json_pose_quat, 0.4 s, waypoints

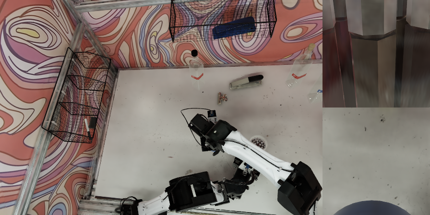R 290 9 135, 24 2 -97, 14 -99 1, 63. L 272 -143 82, 89 -46 -1, -46 -89 -2, 60. Camera -7 2 1064, 43 23 -88, 10 -97 -21
{"right": {"position": [0.290, 0.009, 0.135], "rotation": [0.004, -0.990, -0.068, -0.123], "gripper": 0.063}, "left": {"position": [0.272, -0.143, 0.082], "rotation": [0.158, 0.690, -0.174, 0.685], "gripper": 0.060}}

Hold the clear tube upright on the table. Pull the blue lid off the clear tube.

{"right": {"position": [0.295, 0.025, 0.079], "rotation": [0.004, -0.988, -0.068, -0.140], "gripper": 0.048}, "left": {"position": [0.271, -0.137, 0.053], "rotation": [0.126, 0.708, -0.201, 0.665], "gripper": 0.045}}
